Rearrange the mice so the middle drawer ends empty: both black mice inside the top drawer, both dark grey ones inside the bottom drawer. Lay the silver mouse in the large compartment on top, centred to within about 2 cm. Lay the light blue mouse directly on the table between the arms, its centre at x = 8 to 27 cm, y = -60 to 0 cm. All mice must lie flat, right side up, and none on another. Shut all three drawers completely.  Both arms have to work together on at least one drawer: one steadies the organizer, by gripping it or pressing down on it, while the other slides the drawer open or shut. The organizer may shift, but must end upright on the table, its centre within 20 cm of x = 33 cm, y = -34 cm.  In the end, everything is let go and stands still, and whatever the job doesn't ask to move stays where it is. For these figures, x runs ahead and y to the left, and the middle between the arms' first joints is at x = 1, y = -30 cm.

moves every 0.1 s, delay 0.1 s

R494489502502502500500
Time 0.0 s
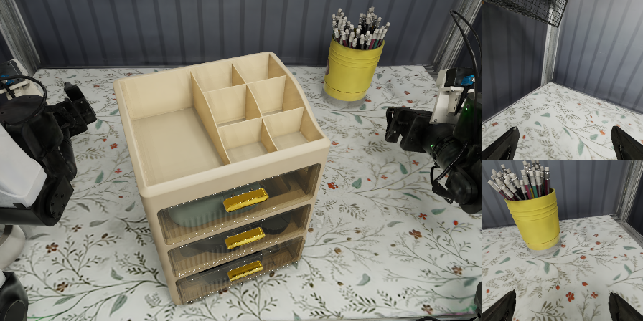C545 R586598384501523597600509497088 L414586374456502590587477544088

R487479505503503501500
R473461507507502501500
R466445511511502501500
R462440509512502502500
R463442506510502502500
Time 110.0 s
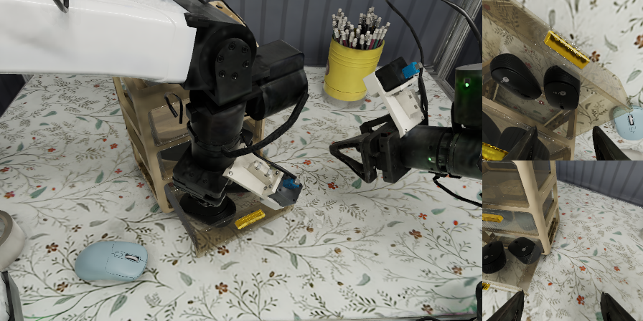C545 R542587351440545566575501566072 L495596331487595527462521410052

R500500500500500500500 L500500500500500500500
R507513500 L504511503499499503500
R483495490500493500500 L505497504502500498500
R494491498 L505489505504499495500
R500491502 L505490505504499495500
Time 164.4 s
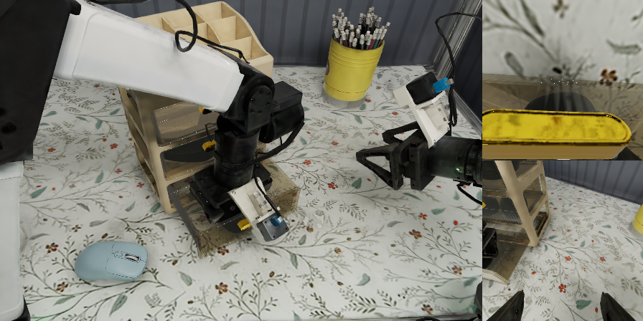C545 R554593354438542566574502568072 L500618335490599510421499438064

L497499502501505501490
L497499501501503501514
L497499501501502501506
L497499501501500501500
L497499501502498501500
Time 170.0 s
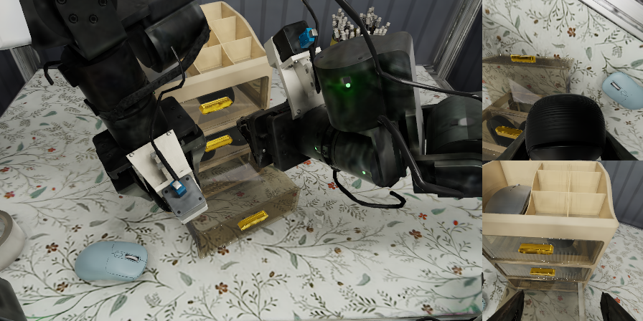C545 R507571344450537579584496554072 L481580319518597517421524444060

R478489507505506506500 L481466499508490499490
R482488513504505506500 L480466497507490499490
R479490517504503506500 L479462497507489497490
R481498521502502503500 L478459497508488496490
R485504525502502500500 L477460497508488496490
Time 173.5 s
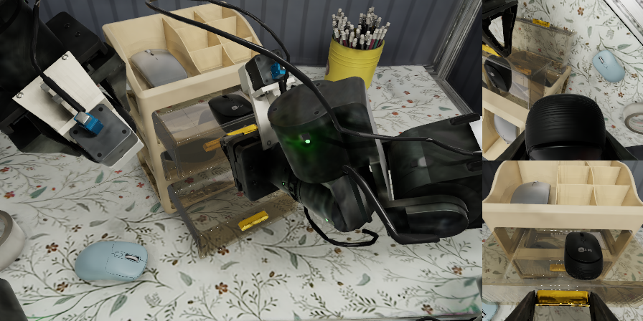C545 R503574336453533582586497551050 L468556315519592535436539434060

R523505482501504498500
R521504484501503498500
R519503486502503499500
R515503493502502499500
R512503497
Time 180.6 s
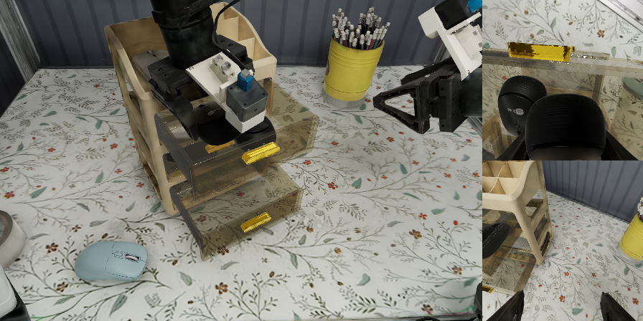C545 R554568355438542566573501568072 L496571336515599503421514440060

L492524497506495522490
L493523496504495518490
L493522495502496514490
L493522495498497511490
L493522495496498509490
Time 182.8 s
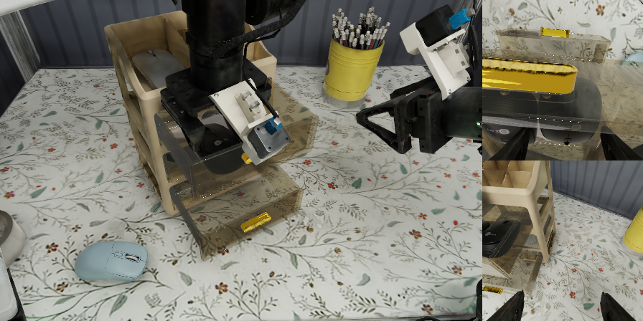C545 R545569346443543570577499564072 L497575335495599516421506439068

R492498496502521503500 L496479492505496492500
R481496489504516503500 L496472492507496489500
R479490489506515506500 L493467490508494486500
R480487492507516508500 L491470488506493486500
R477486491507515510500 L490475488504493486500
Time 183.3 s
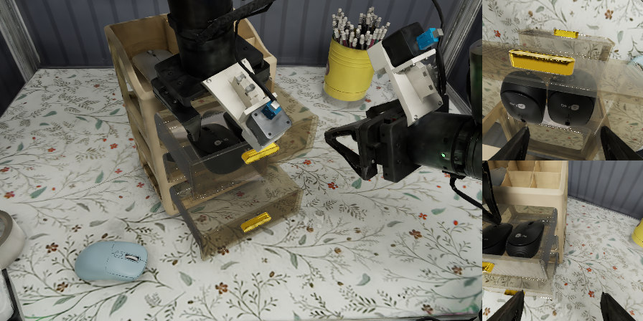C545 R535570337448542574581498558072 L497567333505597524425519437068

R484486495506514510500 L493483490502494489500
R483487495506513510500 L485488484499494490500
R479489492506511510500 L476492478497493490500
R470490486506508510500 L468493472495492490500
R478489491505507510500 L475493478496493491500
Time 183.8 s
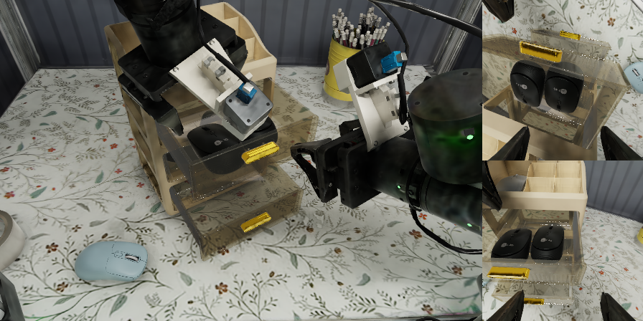C545 R524570330451537579584497554072 L491560328515595528431531434068

R483489494505507509500 L473497478495492492500
R486488494504506508500 L471505478492491494500
R484490491504504506500 L468508476491490496500
R485492492503503504500 L471504477492491495500
R488489495503503505500 L475505480493492496500
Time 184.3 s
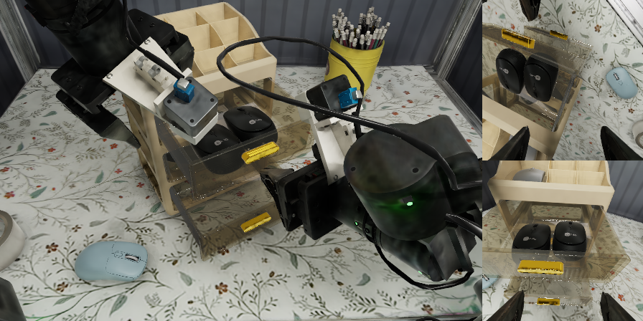C545 R516574325453536581585493553072 L481557321521594528441535428068

R490486497502503507500 L477508484493492498500
R491486498502503507500 L481510487493493499500
R492486498501503506500 L484509488494494499500
R493487498501502506500 L486509488494495499500
R494487499501502505500 L487507489495496499500
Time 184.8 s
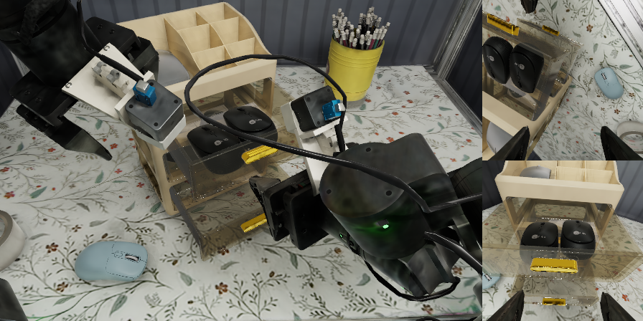C545 R513575324453535581585492552072 L474558318522594527447535423068

R496488500501502505500 L488507489495496499500
R496488500501502505500 L488507489495496499500
R497487500501502505500 L488508488494496499500
R497487500502502505500 L490507489495497499500
R497487500502502505500 L493506490495498500500
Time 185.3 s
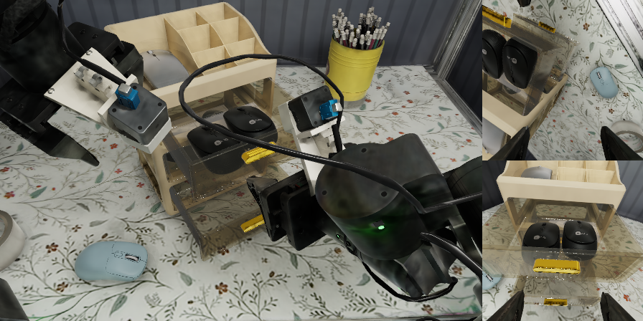C545 R513575323453535581585493552072 L471558317521594527450534421068

R497490500501501504500 L495506492495498500500
R498493500501501503500 L496506492495498500500
R499496500 L497506493496498499500
L497505493496498499500
L497504494497499499500
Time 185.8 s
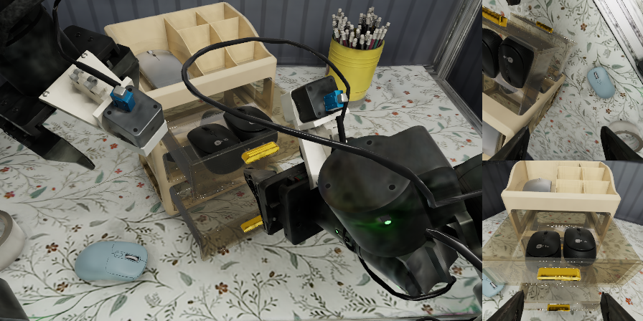C545 R512572323453532582586496551072 L470559316521594526450533420068

L498502496
L498501497
L499501499
hold
hold
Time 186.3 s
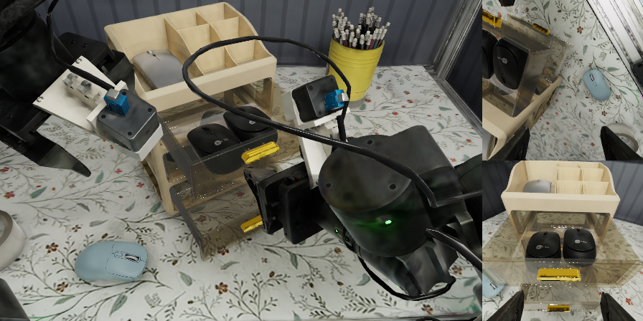C545 R512572324453531583586496550072 L469560314522595524452532418068

hold
R491501507500498500500 L498509499497496506460
R482501514500496500500 L496518498493492512460
R474501525500495500500 L494524496491489515460
R471500532500495501500 L493524495491487515472
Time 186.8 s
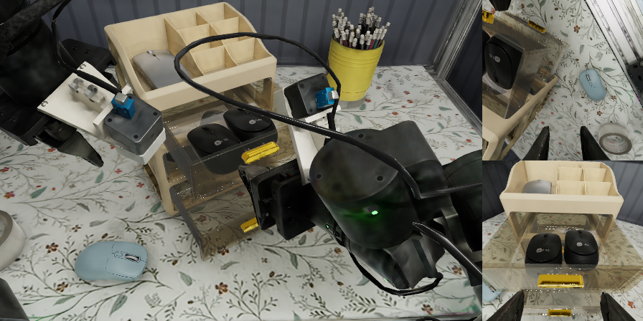C545 R510573326454532583586495550072 L469562313517596520454526415023

R475496521500494502500 L493517497494490511483
R475494522500494502500 L494510498497493508500
R476494527500495502500 L495508499499496506500
R477495531500496502500 L496509499499498506500
R478497535500497502500 L497507500500499506500
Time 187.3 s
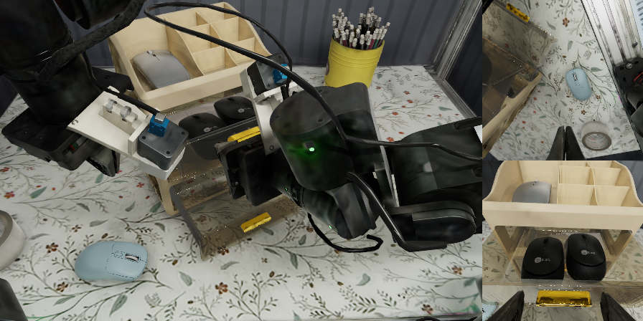C545 R502574338454533582586495550072 L469568313506599513461514409000

R478497536500497502500 L498504501501500505500
R482497527500497502500 L498502502501500504500
R485496520501498502500 L498502502501500504500
R488496514 L498502502501500503500
R488496514501498501500 L498502502501500503500
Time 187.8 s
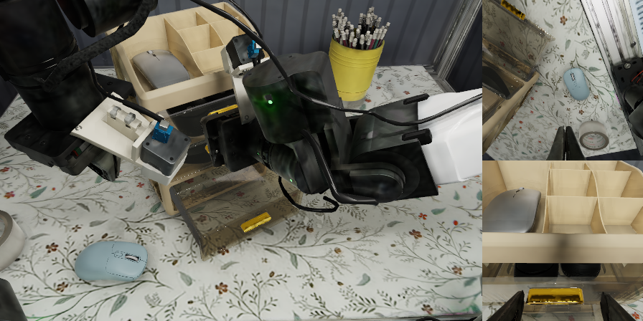C545 R496574350455533583587496549072 L469569312504599512461513409000

R489497514 L498501502
R492497510 L498501501
R495497506
R496497503
R496497503
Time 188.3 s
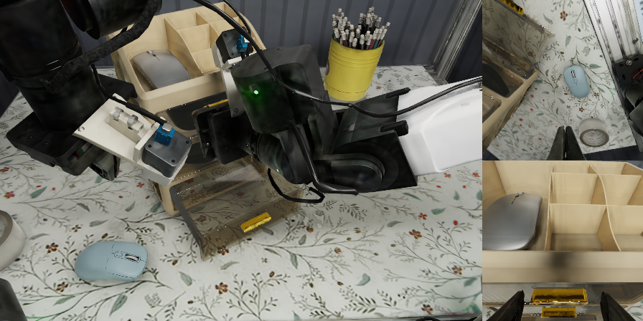C545 R494574353455533583587496549072 L468570313502599513461513409000

R496497503
R497497503
R497497502
R498498502
R506496492501502503500
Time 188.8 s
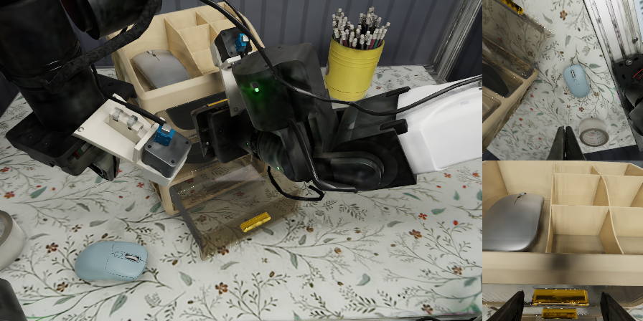C545 R493574353454533582586495550072 L468570313502599513461513409000

R514494482501503505500
R516508476501503504500
R518523473501502503500
R514527482
R512535491499502499500
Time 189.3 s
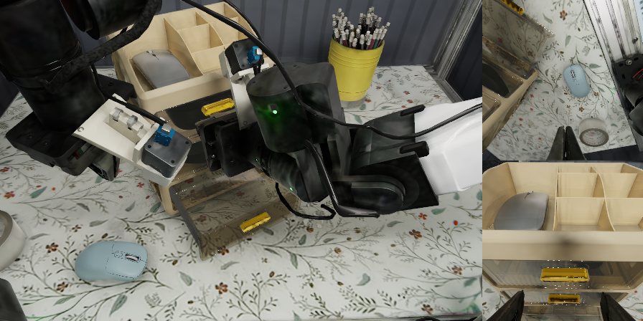C545 R496576347452530582586498551072 L468570313502599513461513409000

R509536497500502499500
R508540498
R504535501499501497500
R499522504
R495513510
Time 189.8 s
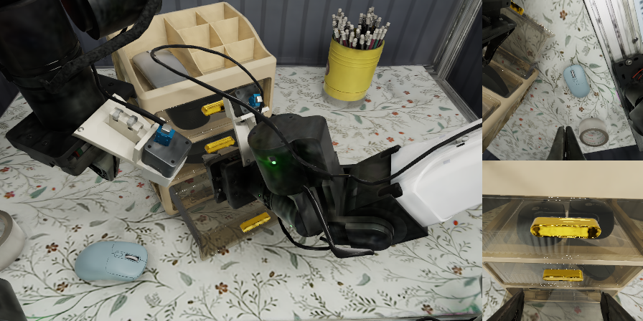C545 R496588346452532582586497551072 L468570313502599513461513409000

R494512515
R494508515
R494503512500500499500
R496501505
R498502500
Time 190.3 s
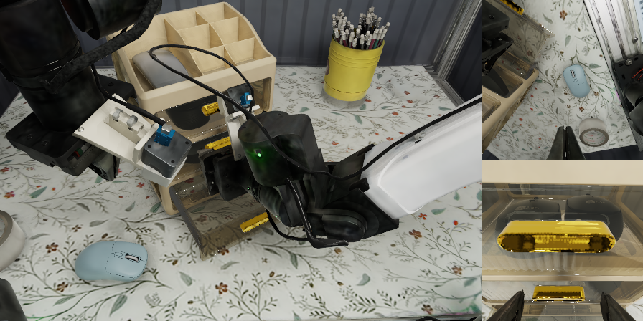C545 R494591352454531583587497550072 L468570313502599513461513409000

R501505498
R502507497
R502507497499500498486
R502507497499500498486
R503506498499500498493
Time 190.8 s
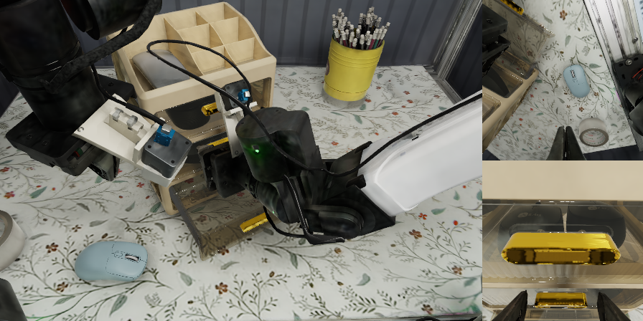C545 R493590353453531583587498550062 L468570313502599513461513409000

R503506499
R503505499
R503505498
R503505498499500498487
R503505499499500498487
R503505499499500498493
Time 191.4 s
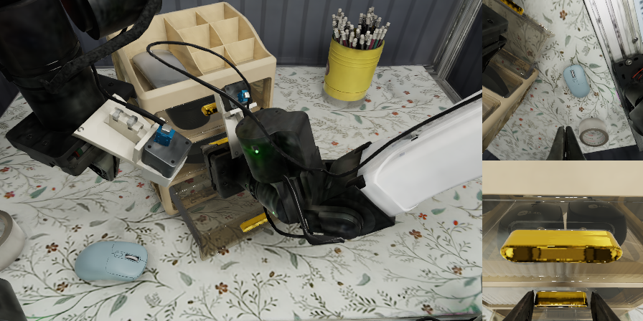C545 R493591353453531583586497550051 L468570313502599513461513409000

R504504499
R503504499
R503504499
R504504500499501498506
R503504500
R514506489499503497500
R524509478498504496500
R525509479498505496500
R527510478498506496500
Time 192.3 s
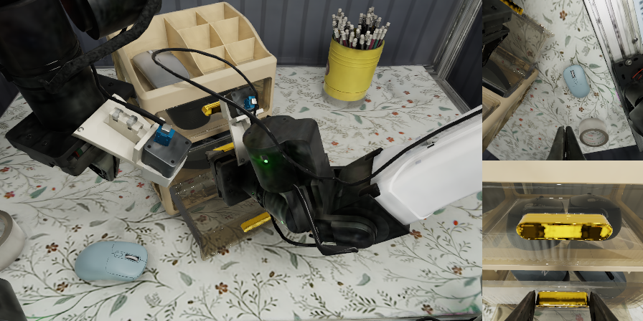C545 R496591348452531582586498551050 L468570313502599513461513409000

R527510475499506496500
R528510477499506496500
R530510475500506496500
R529509472500505496500
R526509478500505496500
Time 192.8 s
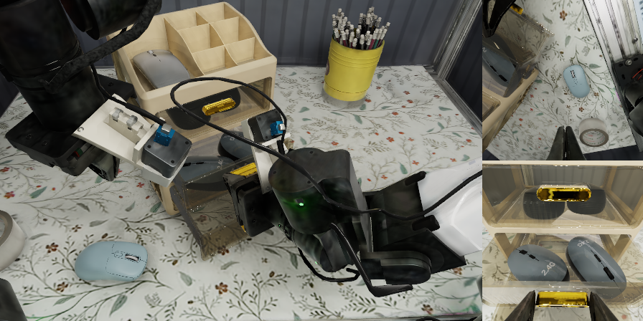C545 R503591336452531582586498551050 L468570313502599513461513409000

R524509481500505496500
R521508482500504496500
R519507484500504497500
R516506487500503497500
R511506494500503497500
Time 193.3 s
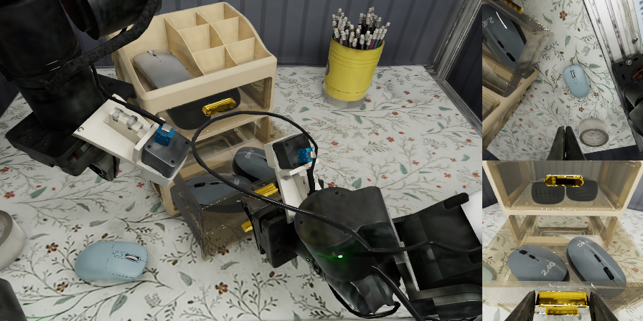C545 R509591327452531582586498551050 L468570313502599513461513409000

R509506497501503497500
R506503500501503498523 L511497508502494498500
R505500501501504498523 L521495516504487495500
R509501493500500495513 L533496524505481494500
R510499484499496494500 L541497531506477494500
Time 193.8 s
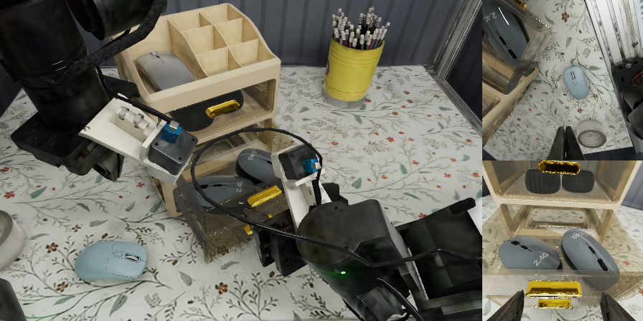C545 R513594326456534583587492549072 L470570314502599513466513407000

R507496484499496496500 L534497527506481495500
R518494496496493497500 L533498528507480495500
R529495506493491496500 L534497528507479495500
R525493507492490498500 L530496526507483496500
R519487507493488500500 L531499527507483496500
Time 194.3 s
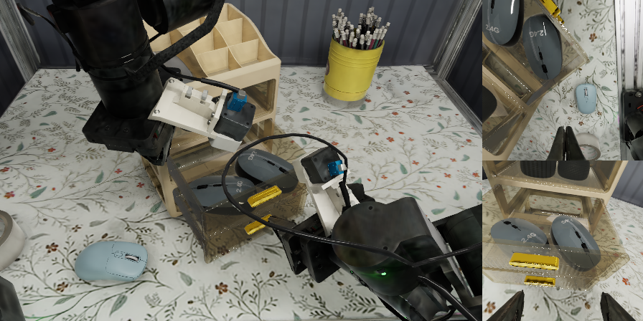C545 R520594324454540579583487554072 L480571320502599515485515402000

R515485508493485501500 L530499526507483496500
R516485509493485501500 L531497526507483496500
R516482511495486504500 L529499524506485497500
R513484512497486503500 L525502522505486498500
R512484515498486504500 L522503520505487499500
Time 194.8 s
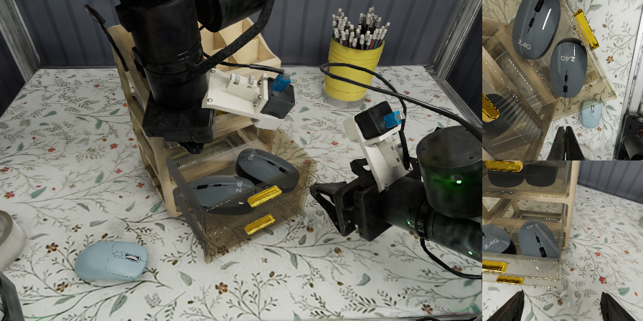C545 R535589333450545574582495558072 L491572328501598518504518402000

R505481510500486505500 L518502518505490499500
R502477511503484507500 L516500516505492499500
R502473514505482508500 L514499514505494499500
R508469521508483509500 L514498513505496499500
R499468514509482508500 L512499512505497499500
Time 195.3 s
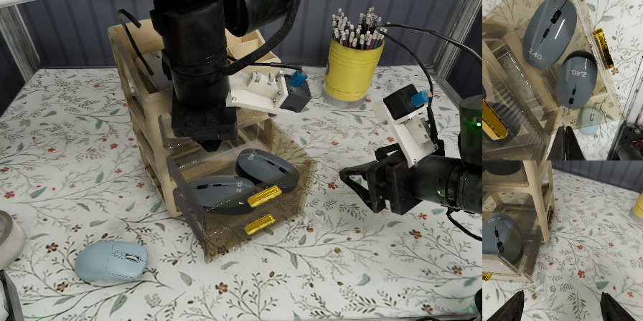C545 R548592343451551571582499557072 L495574331499598518513518403000

R492465512511480508500 L509498511505497499500
R491461513513481507500 L508497511505498499500
R497461517514486506500 L507497510505498500500
R497462517514488505500 L507497510505499500500
R494464514515488505500 L507498510504499500500
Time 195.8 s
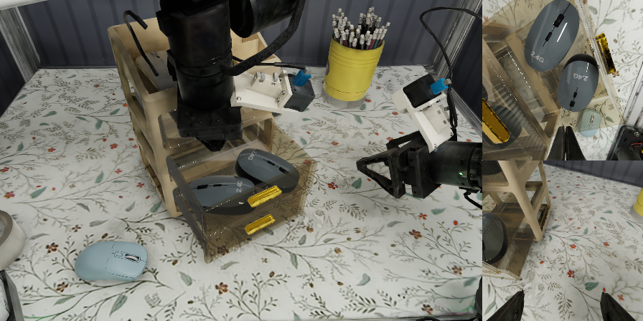C545 R553592348444551565578505563072 L496574332499598519515519403000

R495466513514491504500 L506499509503499500500
R497467513513493503500 L503499506
R498468513512495503500 L501499503
R499468514512496502500
R500470514511496502500
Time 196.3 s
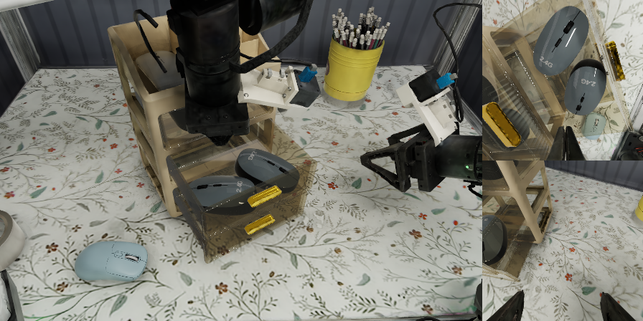C545 R554591350441549564575506565072 L498574334498597522515522404000

R500471514511496502500
R498471513511496502500
R495471511511496502500
R494470510512495502500
R494469510512496502500
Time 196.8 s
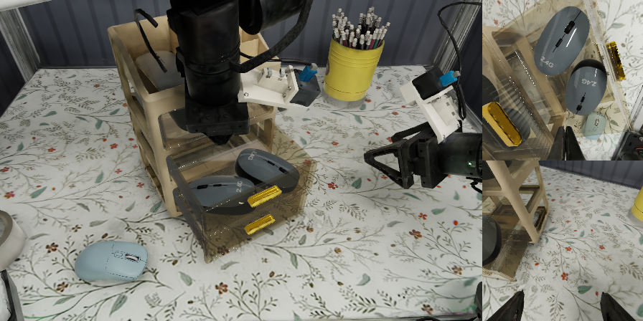C545 R556592351442550564576507564072 L498574334498597522516522404000

R494470510512496502500
R494470510512496502500
R496473509511496502500
R497482505507497501500
R498492502504498501500
hold
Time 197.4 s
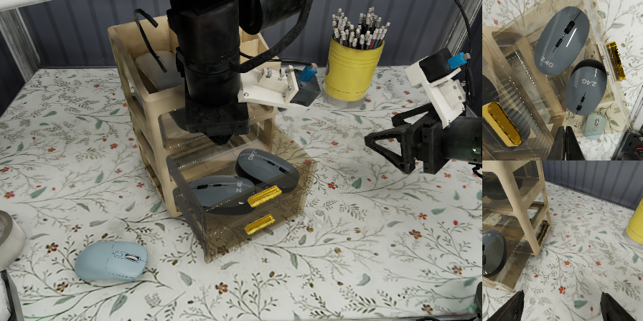C545 R555584353438542566574501568072 L498574334498597522516522404000

hold
R501504499
R501504499
R501504499
R501504499
R501504499
R500504499
R500504499
R500504499
R501504499 L499503495498507503540
R500503499 L499507490496514507540
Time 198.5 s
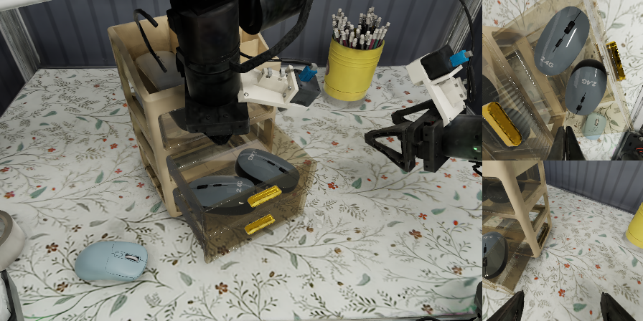C545 R554583354437541567573501568072 L498574334498597522515522404007

R500502499 L498510488494520510540
L499513486492524512539
L498516489491524513531
L496517491490524513512
L495516492490524512500
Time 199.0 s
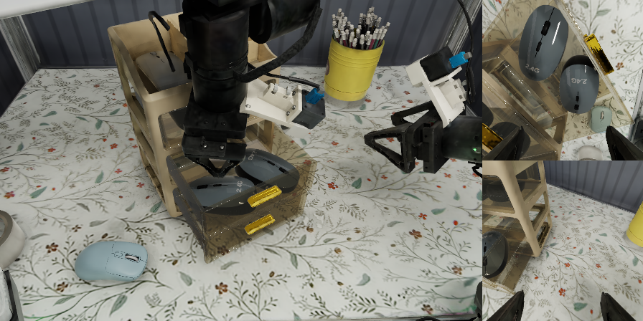C545 R554583353437541566573501568072 L499576332494598519493518402078

L495514493490524512500
L496514494490525511500
L497514495489525511500
L497515495489524510500
L498514496488523509500
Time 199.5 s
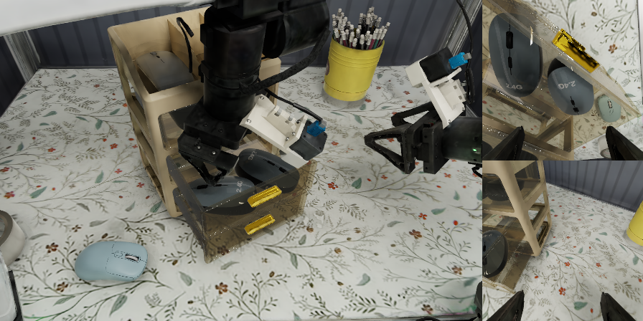C545 R554584353438542566573501568072 L500581331488598513465508407078

L496513497490517507500
L495511498491512506500
L494508497493507505500
L494506496494504505500
L494505496495502504500
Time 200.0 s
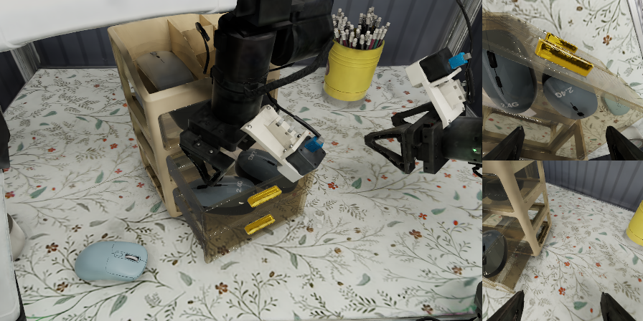C545 R555584353438542566573501568072 L500584331485598509450500414078

L494505495495501504500
L494506495495501504500
L495505496495501503500
L496503497497501502500
L497501498
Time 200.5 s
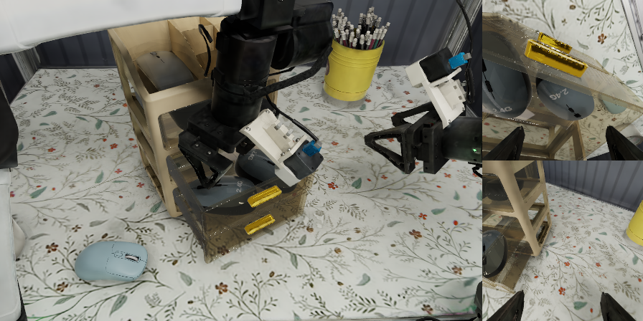C545 R555584353438542566573501568072 L500585330483598506448496414078

L501509499
L503517499498501500500
L503523498497501500500
L504525499497501500500
L506523500498501498500
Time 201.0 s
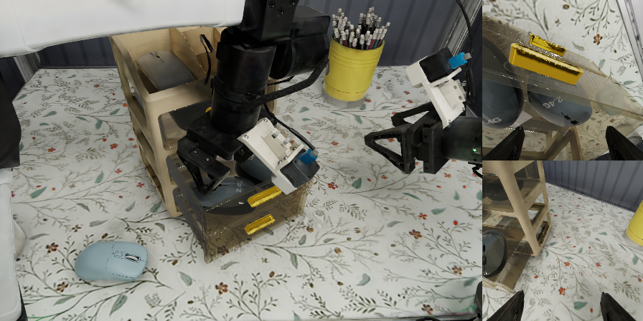C545 R555584353438542566573501568072 L499588329481598502447492415078

L506520501498501496500
L506519502498500495500
L506519502499500494500
L505518502499500495500
L504518501499500495500
